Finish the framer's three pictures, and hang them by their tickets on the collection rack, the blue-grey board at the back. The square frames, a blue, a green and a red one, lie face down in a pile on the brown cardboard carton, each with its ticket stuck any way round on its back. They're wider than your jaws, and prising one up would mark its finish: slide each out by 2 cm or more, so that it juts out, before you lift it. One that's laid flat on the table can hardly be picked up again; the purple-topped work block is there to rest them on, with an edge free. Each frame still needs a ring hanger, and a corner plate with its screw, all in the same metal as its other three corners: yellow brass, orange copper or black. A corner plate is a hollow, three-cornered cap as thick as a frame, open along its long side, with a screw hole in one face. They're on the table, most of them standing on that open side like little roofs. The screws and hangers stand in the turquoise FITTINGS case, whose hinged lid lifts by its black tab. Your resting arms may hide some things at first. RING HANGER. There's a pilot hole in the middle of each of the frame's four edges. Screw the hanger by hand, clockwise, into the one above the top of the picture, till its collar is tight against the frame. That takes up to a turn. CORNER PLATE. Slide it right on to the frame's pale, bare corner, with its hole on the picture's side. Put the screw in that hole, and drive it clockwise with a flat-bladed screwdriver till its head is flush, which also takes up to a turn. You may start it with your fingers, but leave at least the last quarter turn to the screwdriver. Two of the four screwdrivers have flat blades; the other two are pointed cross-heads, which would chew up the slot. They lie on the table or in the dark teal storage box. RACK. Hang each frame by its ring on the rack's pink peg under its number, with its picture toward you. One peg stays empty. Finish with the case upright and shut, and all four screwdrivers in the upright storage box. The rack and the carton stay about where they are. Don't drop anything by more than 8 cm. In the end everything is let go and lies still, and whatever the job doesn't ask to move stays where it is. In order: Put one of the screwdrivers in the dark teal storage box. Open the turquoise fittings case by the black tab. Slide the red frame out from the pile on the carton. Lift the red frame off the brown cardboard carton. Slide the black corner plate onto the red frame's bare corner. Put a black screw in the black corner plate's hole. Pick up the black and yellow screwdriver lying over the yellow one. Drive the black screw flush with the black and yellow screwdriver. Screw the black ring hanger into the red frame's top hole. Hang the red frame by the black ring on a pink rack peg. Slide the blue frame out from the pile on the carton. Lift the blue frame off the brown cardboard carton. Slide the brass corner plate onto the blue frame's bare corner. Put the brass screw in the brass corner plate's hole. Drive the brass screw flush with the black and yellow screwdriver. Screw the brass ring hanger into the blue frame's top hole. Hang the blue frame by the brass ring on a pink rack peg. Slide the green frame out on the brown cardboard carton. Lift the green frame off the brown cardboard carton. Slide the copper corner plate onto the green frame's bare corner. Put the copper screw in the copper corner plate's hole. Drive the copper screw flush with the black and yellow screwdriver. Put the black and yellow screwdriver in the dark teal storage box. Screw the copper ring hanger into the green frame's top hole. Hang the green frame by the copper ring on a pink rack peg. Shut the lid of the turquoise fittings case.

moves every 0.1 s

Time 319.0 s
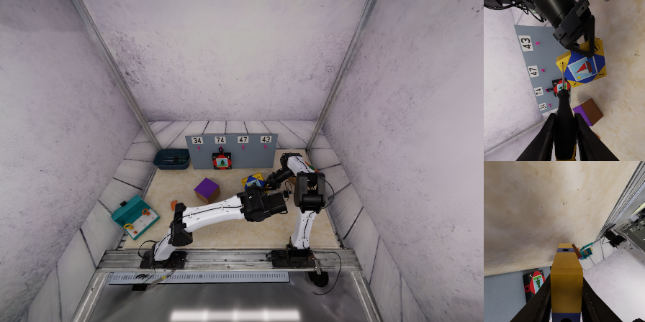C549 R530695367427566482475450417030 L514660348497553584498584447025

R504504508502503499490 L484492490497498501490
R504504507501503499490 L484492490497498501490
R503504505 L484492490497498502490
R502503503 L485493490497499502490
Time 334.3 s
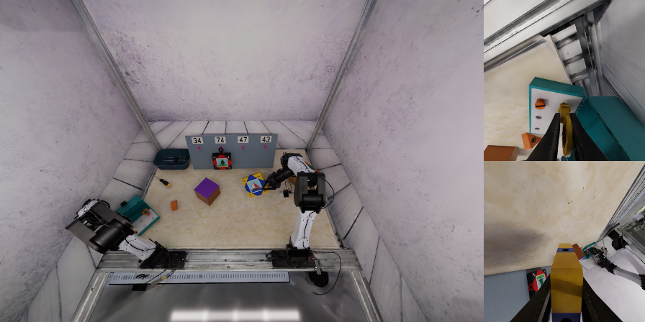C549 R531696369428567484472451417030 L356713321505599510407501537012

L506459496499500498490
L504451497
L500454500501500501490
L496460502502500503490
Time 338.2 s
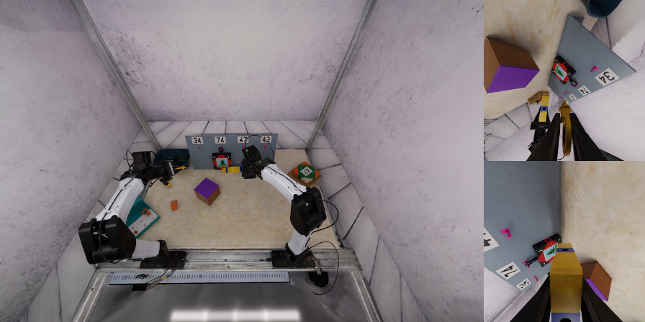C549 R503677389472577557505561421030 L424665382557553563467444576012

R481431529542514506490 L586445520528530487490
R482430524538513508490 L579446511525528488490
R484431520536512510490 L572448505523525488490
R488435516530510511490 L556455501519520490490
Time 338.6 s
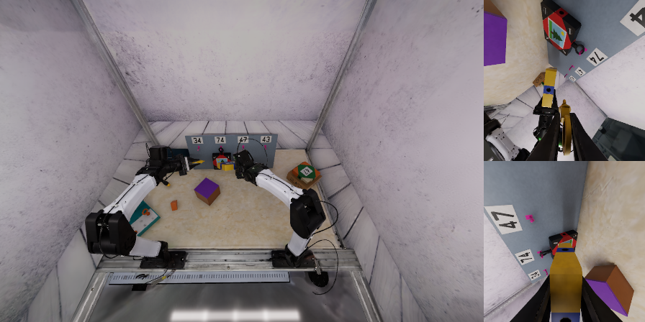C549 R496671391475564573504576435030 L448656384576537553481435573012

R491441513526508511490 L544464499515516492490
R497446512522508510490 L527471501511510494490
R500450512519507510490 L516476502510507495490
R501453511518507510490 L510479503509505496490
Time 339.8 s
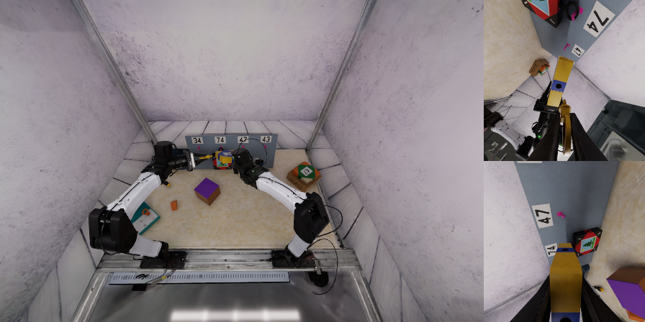C549 R495658394477546586494587452030 L457648384584526547485428567012

R497496503502499502490
R497499502
R498501501
R498502500
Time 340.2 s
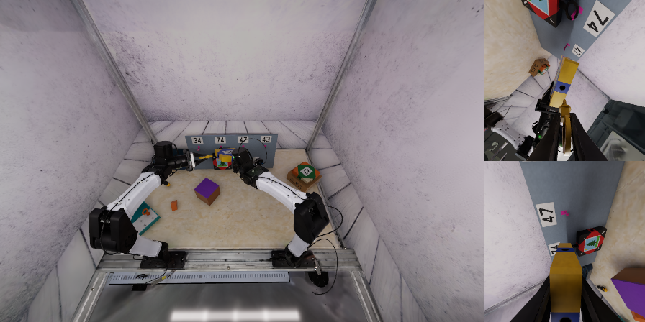C549 R494656394477544587492588454030 L457648384584526547485428567012

R499503500
R499503500
R499503500
R499503500
R500503500
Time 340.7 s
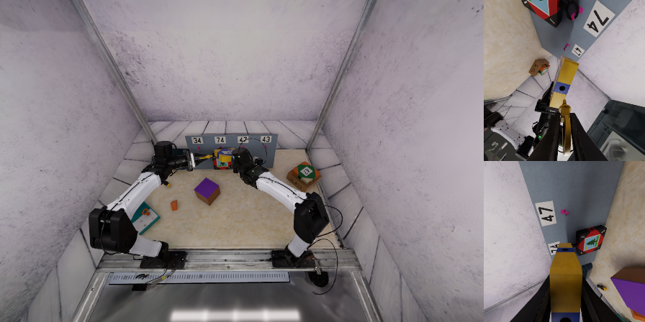C549 R494656394476544587492588453030 L457648384584526547485428568012

R500503501
R500502501
R500502501
R500502500
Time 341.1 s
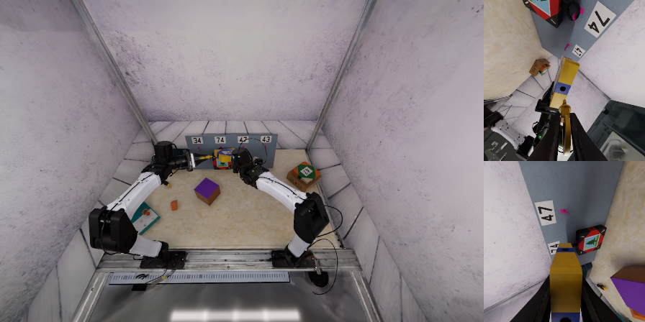C549 R494656394475544586492588453030 L457648384584526547485428568012

R500502500
R500502500 L504502503501501499490
R501502501 L508503505
R501502501 L510503507501502498490
R500502500 L509501505501502498490
R500502500 L507498505502501497490
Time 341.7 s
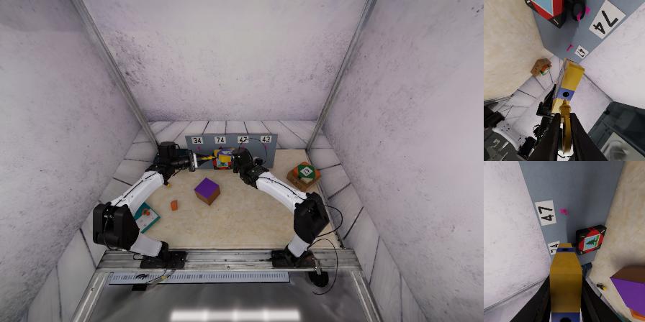C549 R494656394475544586493588453030 L459651385585527545486429569012

L507497505502501497490
L508497505502502497490
L509500505501502497490
L507499503500502497490
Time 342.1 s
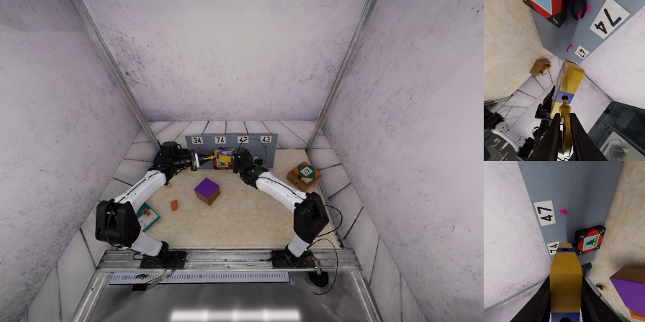C549 R494657394476544586493588453030 L461652387586526544486429569012

L506496501
L504494500
L503493500
L503494499
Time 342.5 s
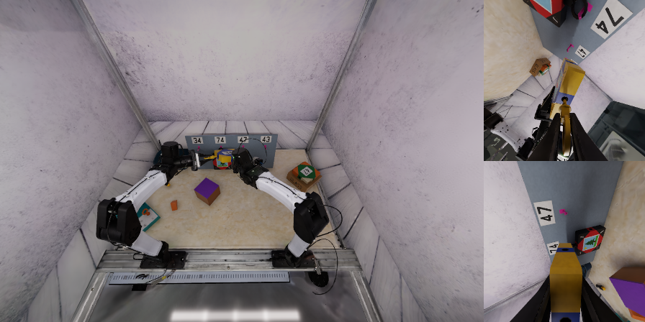C549 R494657394476545586493588453030 L461652387586525544486429569012

L503494499
L503495499
L502497499
hold
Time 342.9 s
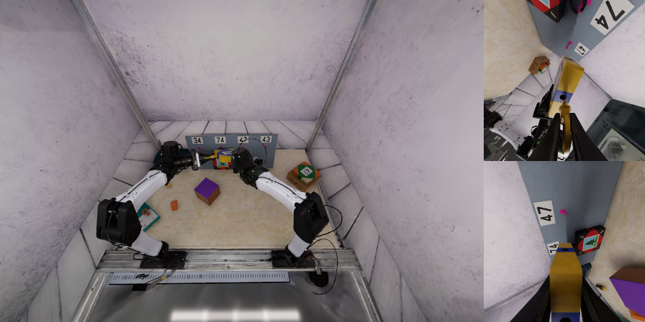C549 R494657394476545586493588453030 L462651387587524543485429569012

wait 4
L499502501
L500504501
L500504501
L500504501
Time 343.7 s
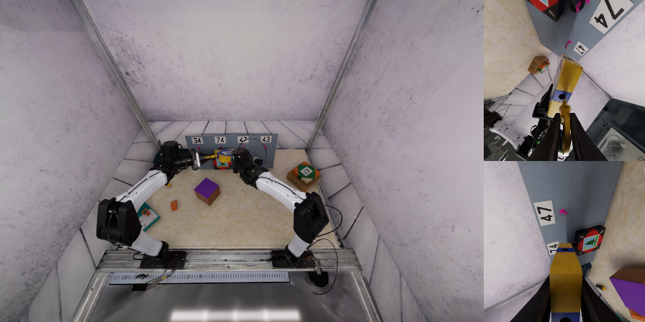C549 R494657394476545586493588453030 L462650387587523543485428568012

L499504501
L499505500
L499504500
L499504500
L499504500
L499504500
L500503500
L500503499
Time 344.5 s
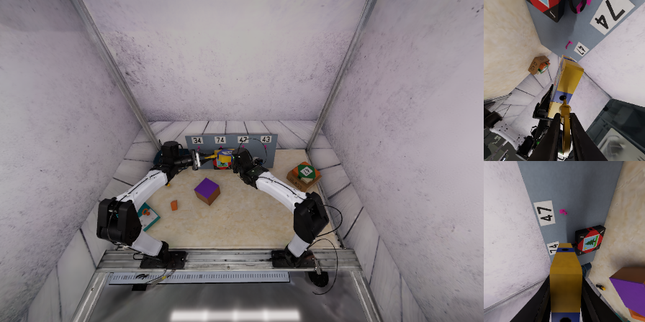C549 R494657394476545586493588453030 L462651387587523543485429568011

L500502500
hold
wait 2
L502500501499500501490
L504501502
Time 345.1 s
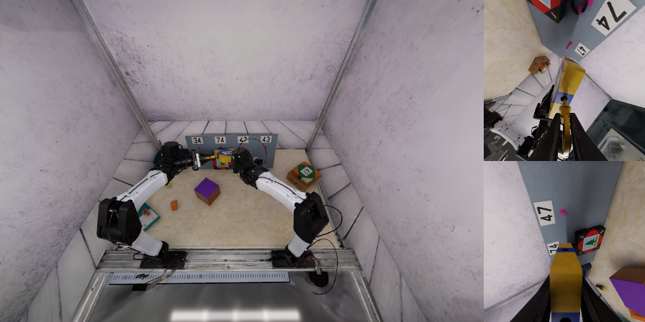C549 R494657394476545586493588453030 L462652387587524543485429569012

L505501503499501501490
L506499504
L507497504
L507496504500501501490
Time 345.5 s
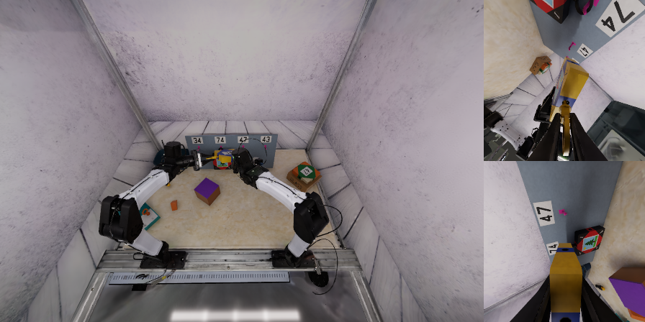C549 R494657394476545586494588452030 L464654388588524541486430570012

L505496503
L503495503
L501495502
L501495501
L501495501
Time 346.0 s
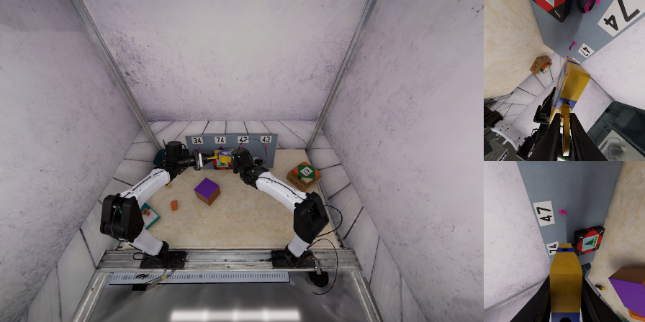C549 R494657394476545586494588452030 L465654388588525541487430571012

L501495501
L501495501
L500497501
L500498501
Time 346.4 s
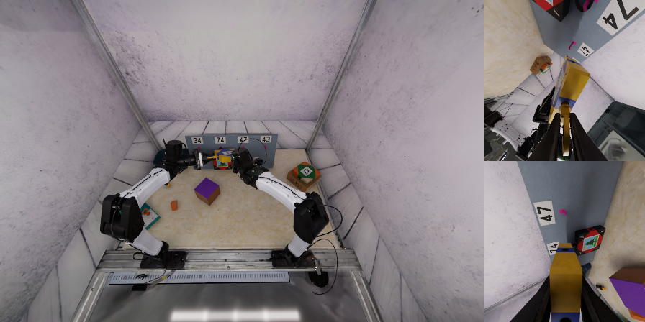C549 R494657394476545586493588453030 L465653389588525541487430571012

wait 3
L502498501
L504498502
L506498503
L507498503
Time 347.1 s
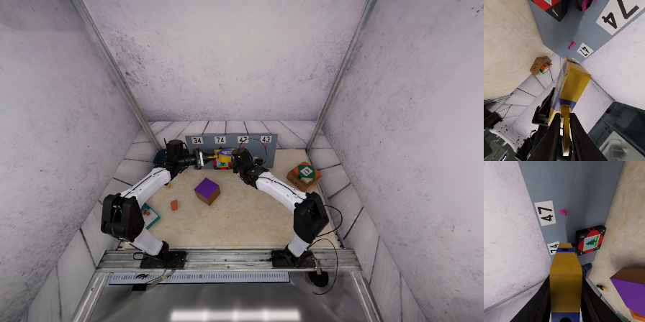C549 R494657394476544586493588453030 L466653389587526541487430570011

L505498502508503502490
L504498501515505505490
R499501499 L503498500522508508490
R498501499 L503498500528509510490
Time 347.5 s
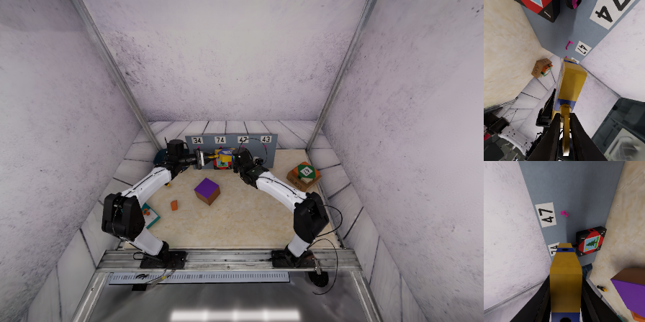C549 R495657395477544587492588453030 L466653390587526541494422562011

R498501499 L503498499533511512490
R498501499 L503498499536512514490
R498501499 L503498499541514516490
R498501499 L503498499545516518490
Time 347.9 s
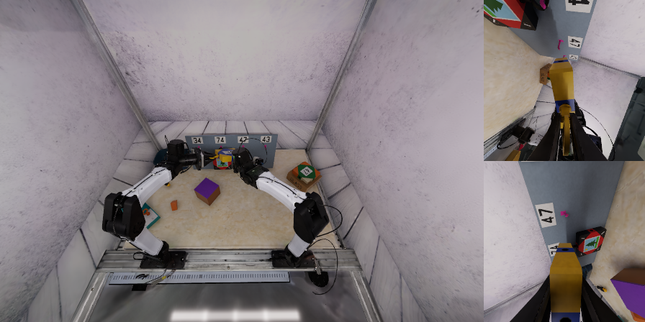C549 R495657395477544587493588453030 L467653390588526540512407534011

R498501499 L502498499555519522490
L502497499563522525490
R498500499 L501497498568524528490
R498500499 L501497498571524529490
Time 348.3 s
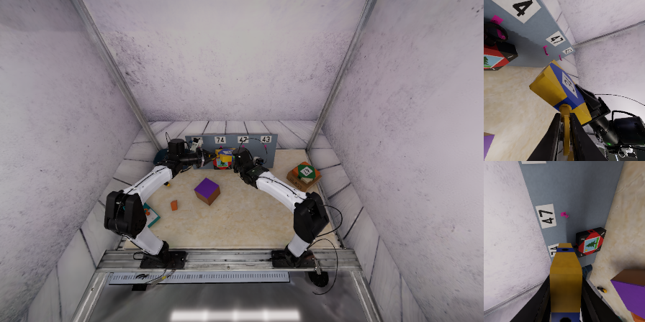C549 R495657395478544587492588453030 L467654391589526537537410476011

R498500499 L501497497573525530490
R498500499 L501497497574525530490
R498500499 L501497497574525531490
R498500499 L501497497574526531490
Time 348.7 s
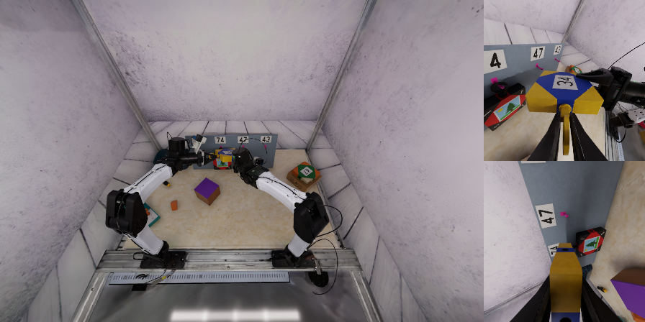C549 R495657395477544587492588453030 L467653392589529536545461420011

L501497497554520522490
L501497497534513513490
L502498496518508506490
L502498496509505502490
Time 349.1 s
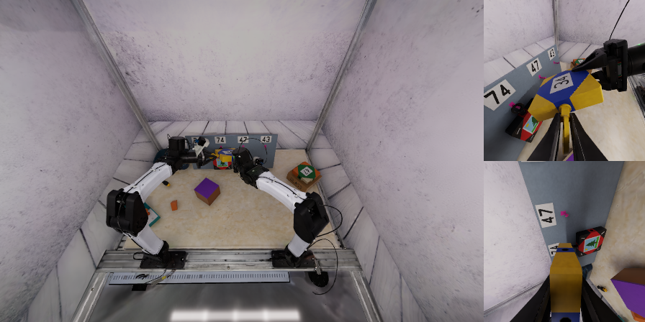C549 R495657395477544587492588453030 L467653392588531535538498407011

L502498496505504500490
L502498496502503500490
L502498497501503499490
L502498497
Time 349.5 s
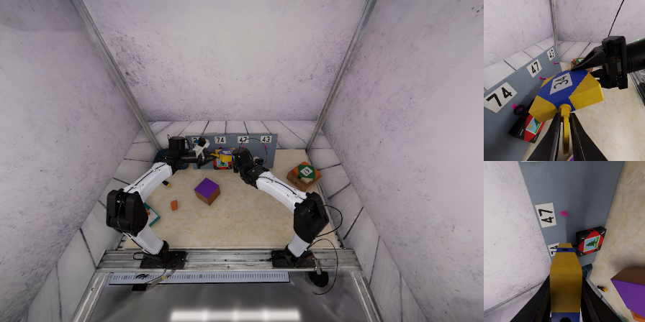C549 R495657395477544587492588453030 L467653392588531535536502407011

L502498497
L502498497
L502498497
L502498497
L502498497
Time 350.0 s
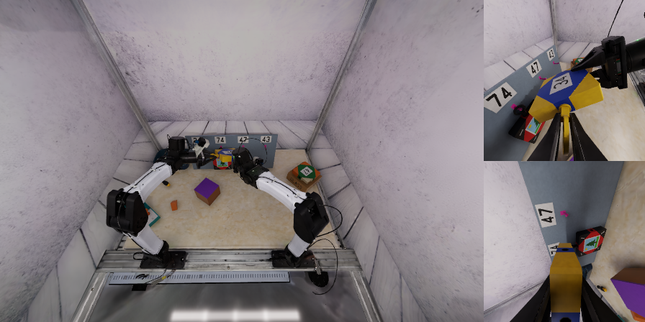C549 R495657395477544587492588453030 L466653392589530535536502407011

L502498497
L502498497
L502498499517507507490
L503499500535512515490
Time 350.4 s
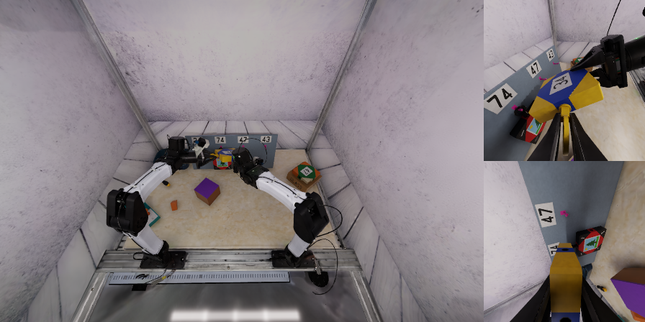C549 R495657394477544587492588453030 L466653392589530534534508406011

L504499500550517522490
L504500501559519526490
L504500501563520528490
L504500501566521530490
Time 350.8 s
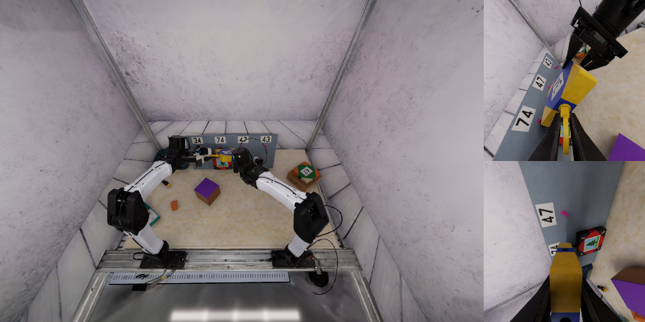C549 R495657395477544587492588453030 L467652392588532534510559420011

L505501500566520531490
L505501500567520531490
L504501500549515523490
L503501499531509516490
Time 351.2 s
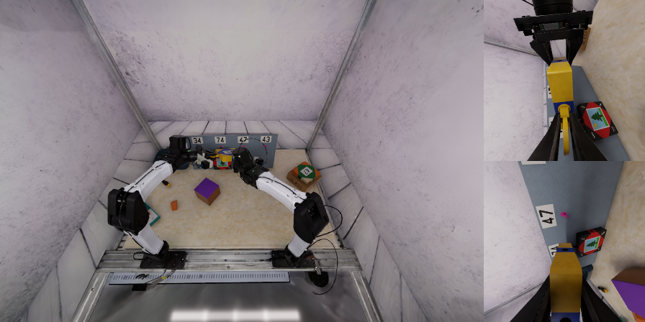C549 R495657395478544587492588453030 L468652392587533536482590461011

L502501499519505510490
L502501499512502508490
L502501499509501506490
L502501499508501506490
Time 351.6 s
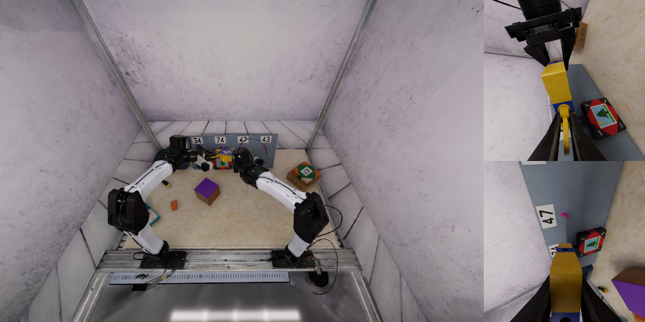C549 R495657395478544587492588453030 L468652392587534536477592469011

L502501499507500505490
L501501499505500504490
L501501499504499503490
R498501499 L501501499502499502490
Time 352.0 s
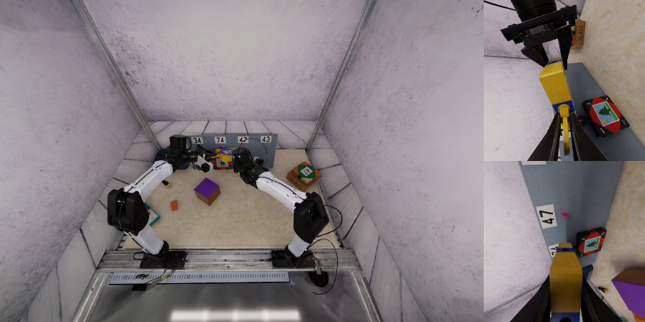C549 R495657395478544587491588453030 L468652392586534537475593473011

R498501499
L501502499
R499502499 L501502499
R499502499 L501502499
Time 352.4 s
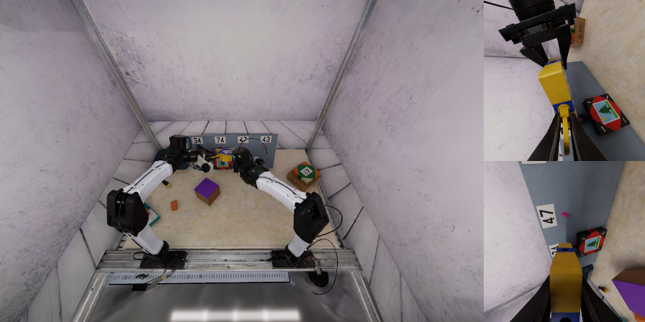C549 R495656395477544587491588453030 L468651392585535538474593474011

R499502499 L501502499
L501502499
L502502499
L502502499
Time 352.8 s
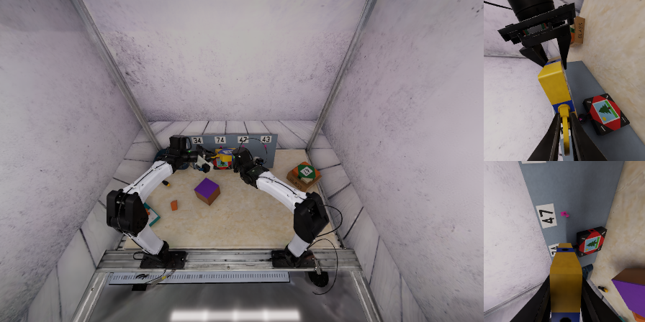C549 R495657395477544587492588453030 L468652392585535539474593474011

hold
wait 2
L501501499499501500520
L501501499499501500520
L500500500499500499516
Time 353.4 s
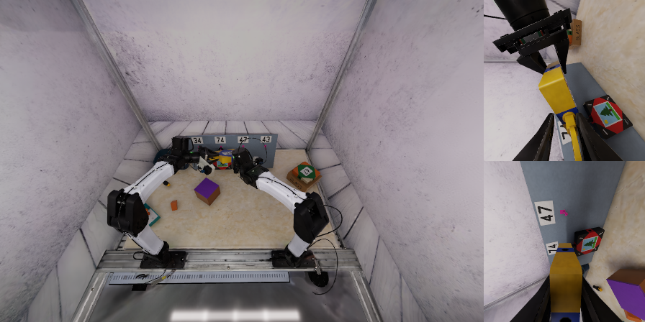C549 R494657394476545586498588453030 L470653391586536537470593478029

R503498502500504504490 L493498504496498497500
R502498502500504505490 L493497505496497497500
R502498502500504505490 L493497505496497497500
R503498502500504505490 L494497505497498498500
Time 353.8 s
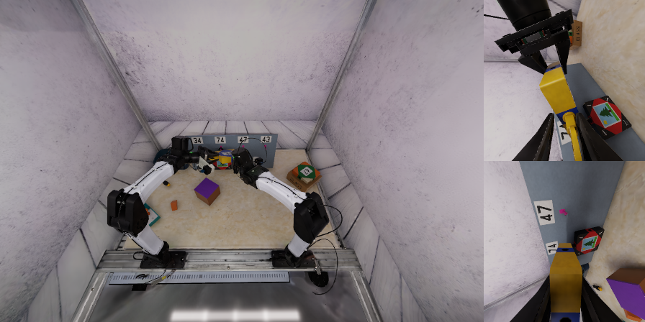C549 R494657394476545586497588452030 L470652390586536536472593476030

R503498503500504504490 L495498505498498499500
R504497503501503503490 L496499504
R504497503501503501490 L497499504
R504497503 L498500503
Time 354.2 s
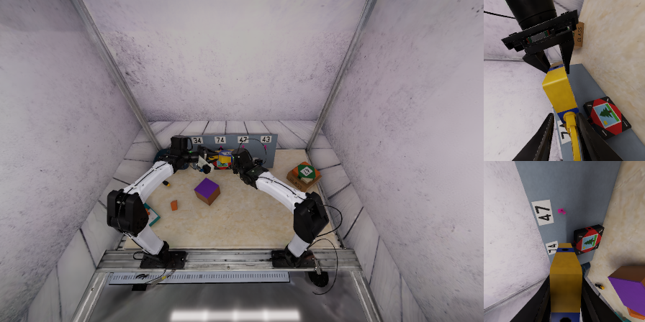C549 R493658394475545586493587452030 L469651391587535536473593475030

R504497503 L498501503
R503498502 L499503502
R503499502 L499504502
R503499502 L499504502
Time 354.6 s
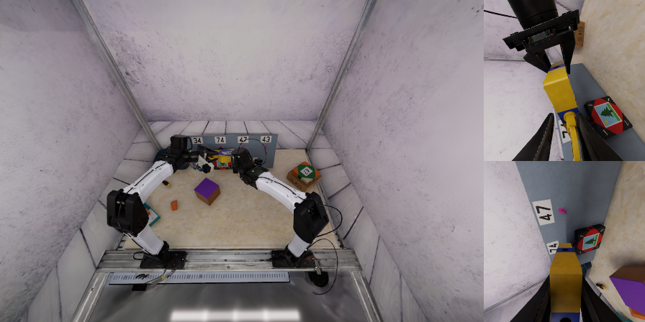C549 R493657394475545586492587452030 L469651391587535536473593475030

R503499502 L499504501
R503498501 L499503501
R503498501 L499502501
R503498501 L499502501
R503498501 L499502501
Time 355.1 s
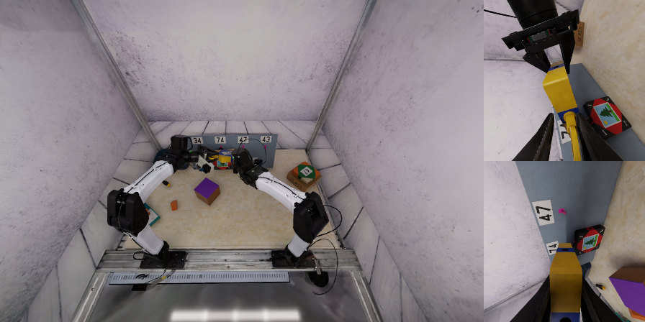C549 R493657394475545586493588452030 L469651391586535536473593475030

R502498501 L499502501
R502498501
R502498501
R502498501
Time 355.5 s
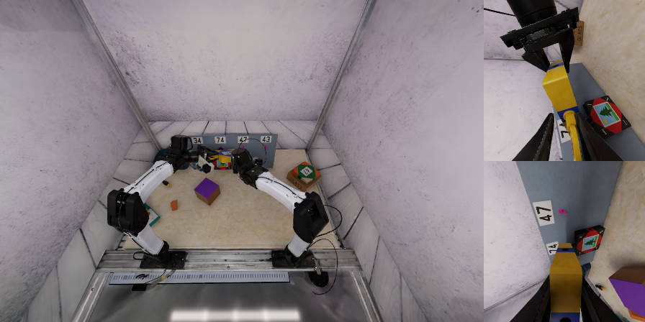C549 R494658394476545586493588452030 L469652391586535537473593474030

R502498501
R501498501
R501498501
R501498501 L491498495
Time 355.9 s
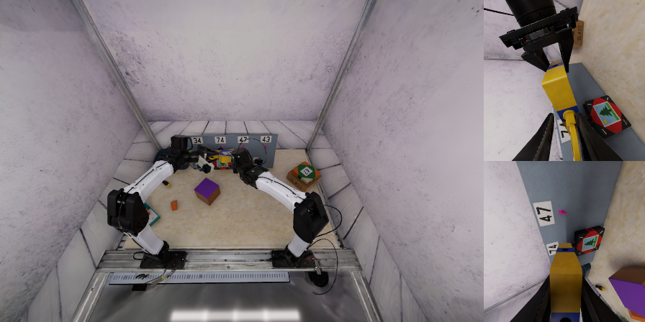C549 R494657394476545586494588452030 L469652391586535537473593475030

L483495491
L476492486499501499500
L475487479499503499500
R500502497502497492490 L479485478499503498526
